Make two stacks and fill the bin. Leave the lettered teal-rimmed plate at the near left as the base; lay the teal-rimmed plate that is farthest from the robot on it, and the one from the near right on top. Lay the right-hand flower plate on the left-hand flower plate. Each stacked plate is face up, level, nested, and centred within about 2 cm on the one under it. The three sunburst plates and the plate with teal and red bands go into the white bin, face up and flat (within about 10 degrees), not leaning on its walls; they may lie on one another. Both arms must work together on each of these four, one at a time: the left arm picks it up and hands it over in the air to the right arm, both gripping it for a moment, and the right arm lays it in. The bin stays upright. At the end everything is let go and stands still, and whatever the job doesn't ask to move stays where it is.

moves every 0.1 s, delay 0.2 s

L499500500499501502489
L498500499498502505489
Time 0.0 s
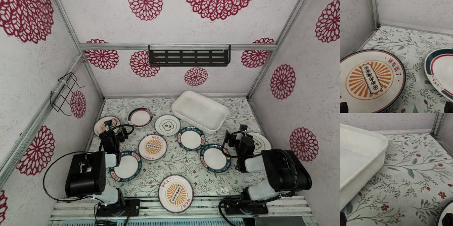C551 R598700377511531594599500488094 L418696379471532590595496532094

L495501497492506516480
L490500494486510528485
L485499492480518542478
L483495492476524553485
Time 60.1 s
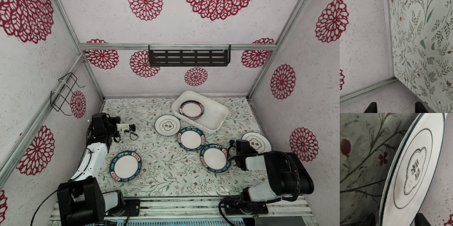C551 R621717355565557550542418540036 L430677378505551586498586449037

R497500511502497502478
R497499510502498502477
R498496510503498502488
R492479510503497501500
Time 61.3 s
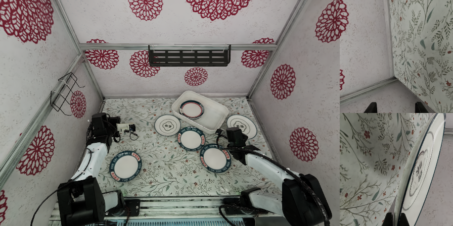C551 R589690367539558572529418550004 L430677378505551586498586449037

R428496510499481497497
R426495514502480499497
R422492517504479500497
R417488521505477502497
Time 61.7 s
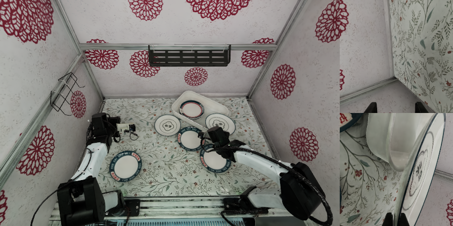C551 R565692368522562576512421561004 L430677378505551586498586449037

R413486522505475503497
R411486523505474504497
R410486522505474503497
R413490520505474503497
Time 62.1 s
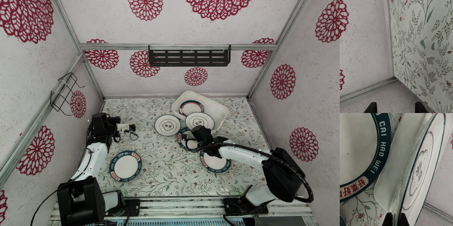C551 R539692374502562578496422562004 L430677378505551586498586449037

R416492518505475503497
R432502515504479504497
R444511513504483504497
R463513509504489504497
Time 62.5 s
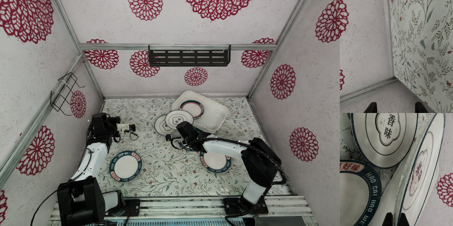C551 R514694379482562576481422560004 L430677378505551586498586449037

R475510507504493503497
R483499505505496504497
R489496504504498504497
R492495503503499503497
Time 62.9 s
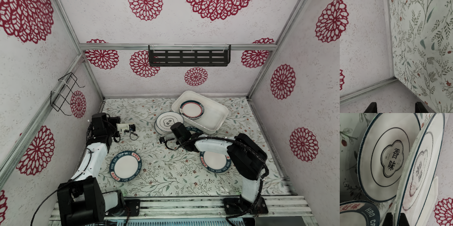C551 R507701381475562574476421557004 L430677378505551586498586449037

R493495502503500503497
R494494502503500503497
R494494502503500503497
R495494502502500503497
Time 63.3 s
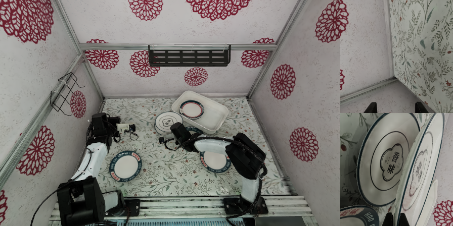C551 R506701381474561574476421557004 L430677378505551586498586449037

R496495501
R497497500
R498498500
hold
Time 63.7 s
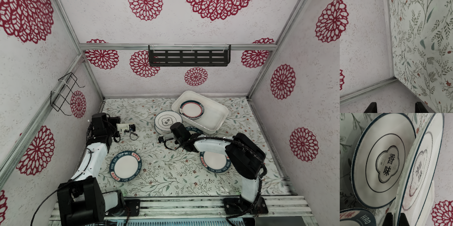C551 R505700381472560575477420555004 L430677378505551586498586449037

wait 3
R500503502
R499507503
R497518506
R496527509
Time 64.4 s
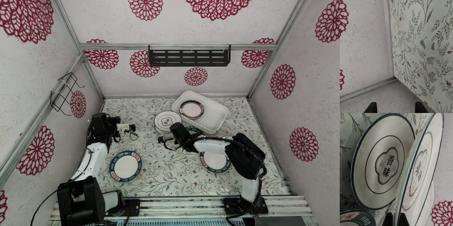C551 R504701381472559575478420555004 L430677378505551586498586449037

R496530510
R496528509
R497518507
R498510505
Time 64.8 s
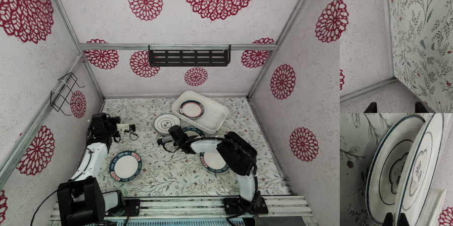C551 R503711383473561574476421556004 L430677378505551586498586449037

R499503504502500502514
R501503502
R503504500500500499507
R505507499
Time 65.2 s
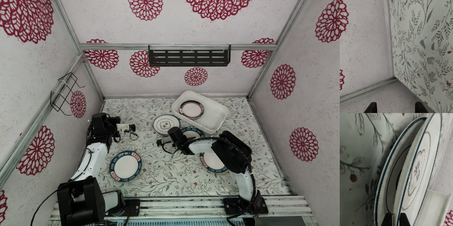C551 R501712384471558576479419554016 L430677378505551586498586449037

R505508498498500497500
R506508498498500497500
R505508498498500497500
R505508498498500497500
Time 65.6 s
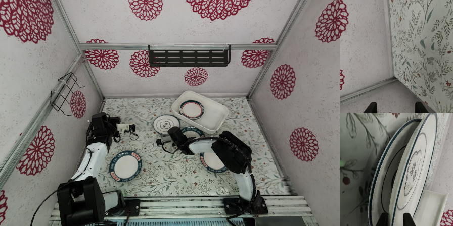C551 R501712384471558576479418554013 L430677378505551586498586449037

R505508498498500497500
R505507498
R505506498
R504505498
R503504499
R503503499
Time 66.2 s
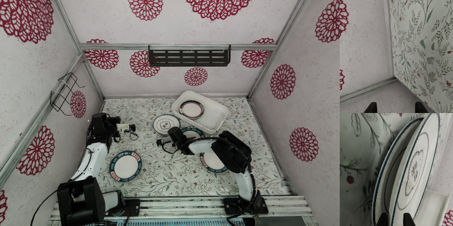C551 R502713384471559576478419554013 L430677378505551586498586449037

R502502499
hold
hold
hold
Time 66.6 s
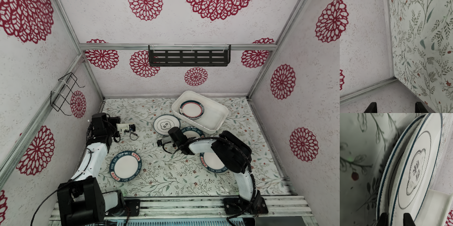C551 R502714384472559575477420555013 L430677378505551586498586449037

hold
R501497496
R502494493
R504486485
R507478478
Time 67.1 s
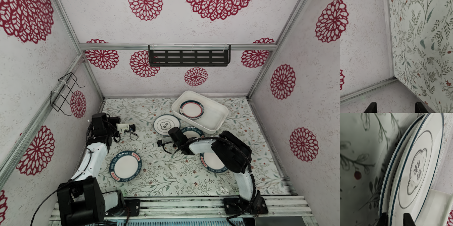C551 R503714384472560575477420555013 L430677378505551586498586449037

R510477477500501501500
R506475480501502502500
R513474475502508503500
R524475467502513503500
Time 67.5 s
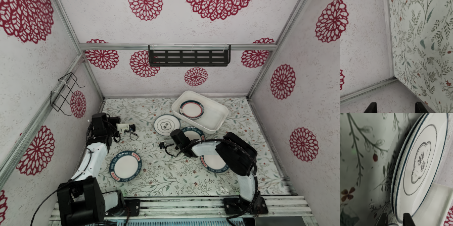C551 R507712378474561575476421556013 L430677378505551586498586449037

R539471453501520503509
R547466446502526503509
R552465446503528503517
R554469448502529502512
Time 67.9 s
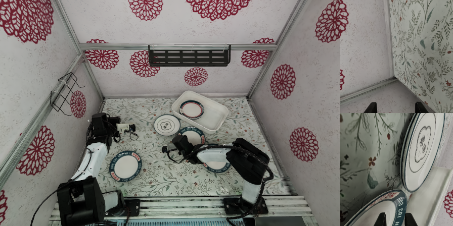C551 R515705365484560578483420558021 L430677378505551586498586449037

R550480459501526501511
R544486469501522499505
R534498481501516499500
R524504490501511499500
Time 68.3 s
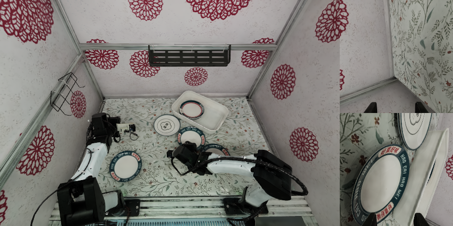C551 R526697352499558581498419558037 L430677378505551586498586449037

R515510496502507500500
R508514500502504501500
R504512501502503501500
R501509502502502501500
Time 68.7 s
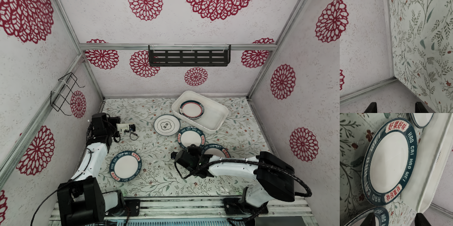C551 R532701350507559581501419559038 L430677378505551586498586449037

R499501502503502502500
R499498501503501502500
R500498501
R501498500
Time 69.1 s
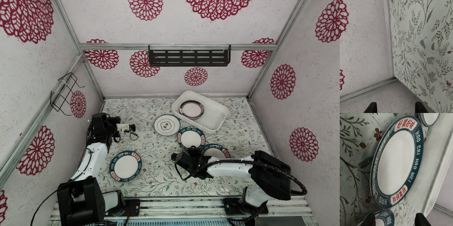C551 R532703350506559581501419559038 L430677378505551586498586449037

R501498500
R502498500
R502498500
R502498500
